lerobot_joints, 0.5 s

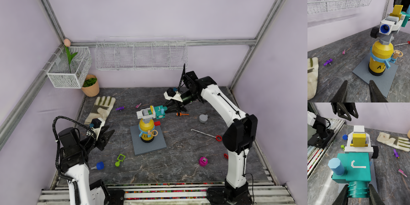R joints 23 118 118 -74 -58 -74, 348 -7 266, -19 84 -51, 97 23 3, 33. L joints 28 44 32 -23 59 33, 255 269 230, 75 -59 -30, -62 -78 -2, 31. Camera -110 67 878, 63 -2 -77, -2 -100 0
{"right_j1.pos": 22.6, "right_j2.pos": 117.8, "right_j3.pos": 117.8, "right_j4.pos": -74.2, "right_j5.pos": -57.5, "right_j6.pos": -73.7, "right_grip.pos": 36, "left_j1.pos": 27.6, "left_j2.pos": 44.1, "left_j3.pos": 31.9, "left_j4.pos": -23.4, "left_j5.pos": 58.9, "left_j6.pos": 32.9, "left_grip.pos": 34}

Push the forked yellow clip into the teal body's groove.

{"right_j1.pos": 23.2, "right_j2.pos": 118.4, "right_j3.pos": 118.0, "right_j4.pos": -73.6, "right_j5.pos": -58.0, "right_j6.pos": -73.4, "right_grip.pos": 0, "left_j1.pos": 27.6, "left_j2.pos": 44.1, "left_j3.pos": 31.9, "left_j4.pos": -23.4, "left_j5.pos": 58.9, "left_j6.pos": 32.9, "left_grip.pos": 34}
